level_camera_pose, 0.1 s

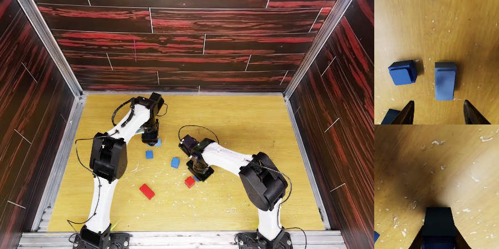R 74 940 345, 0 100 -1, 68 -1 -73, 31. L -136 903 504, -1 100 -2, -1 1 100, 55. Camera 970, 2 84 54, 100 -3 0
R519735336500600499568499427031 L466726376499600498499501600055

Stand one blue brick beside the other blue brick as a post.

R519732337500600499568499427000
